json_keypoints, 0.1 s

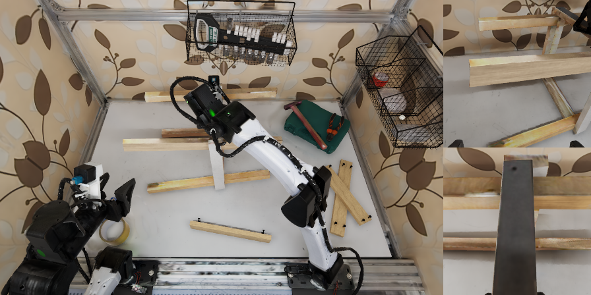R 430 32 278, 77 6 -63, 6 -100 -3, 27. L 169 260 315, 93 -25 -28, -24 -97 7, 67. Camera -98 -1 873, 55 1 -83, 2 -100 0
{"right": {"points": [337.2, 25.0, 353.5, 428.6, 55.5, 278.3, 431.2, 8.8, 277.1]}, "left": {"points": [58.3, 289.7, 348.8, 159.1, 217.8, 317.7, 179.8, 302.3, 311.5]}}

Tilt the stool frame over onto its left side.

{"right": {"points": [333.2, 41.8, 351.0, 427.2, 55.0, 276.8, 427.5, 35.0, 276.4]}, "left": {"points": [58.4, 289.7, 349.0, 159.0, 217.3, 317.7, 179.9, 302.7, 311.4]}}
